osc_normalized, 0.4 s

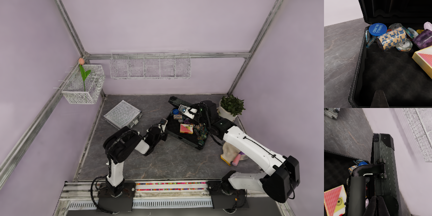R 358 -109 267, 79 36 -50, 62 -42 67, 3. L 365 24 63, 79 -49 -37, -53 -85 1, 0. Camera -118 56 879, 63 -1 -78, -2 -100 0

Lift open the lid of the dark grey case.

[0.300, -0.179, 0.156, 0.075, 0.111, 0.002, 1.00, 0.002, -0.002, 0.000, 0.004, 0.001, 0.002, 1.00]
